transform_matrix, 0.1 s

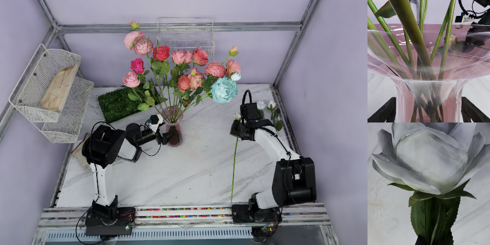R 341 -256 122, 48 9 -87, -26 -93 -24, 0. L 370 51 133, 42 -91 -1, -91 -42 1, 77. Camera -194 -6 994, 56 0 -83, -2 -100 -1
right matrix: 0.836 -0.264 0.481 0.341 -0.345 -0.935 0.088 -0.256 0.426 -0.239 -0.872 0.122; gripper: 0.000
left matrix: 0.010 -0.906 0.423 0.370 -0.007 -0.423 -0.906 0.051 1.000 0.006 -0.011 0.133; gripper: 0.077

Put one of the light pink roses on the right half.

right matrix: 0.848 -0.235 0.476 0.365 -0.297 -0.953 0.058 -0.283 0.440 -0.190 -0.878 0.120
left matrix: 0.010 -0.906 0.424 0.370 -0.007 -0.424 -0.906 0.051 1.000 0.006 -0.011 0.133; gripper: 0.069
